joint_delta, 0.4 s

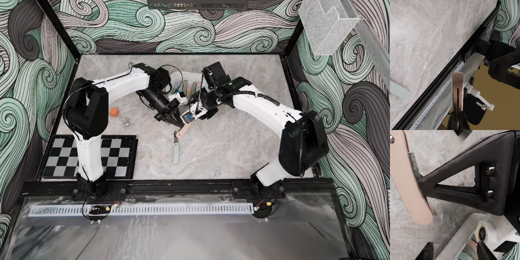R joints 32 86 65 -38 -24 -97, 273 -48 166, 17 60 -78, 63 54 56, 44. L joints -32 117 89 -73 58 -5, 222 -4 143, -54 -66 -53, -8 -58 81, 1. Camera -174 -45 847, 47 -2 -88, -1 -100 1

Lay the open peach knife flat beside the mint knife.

R502510488453487502500 L500500500500500500499
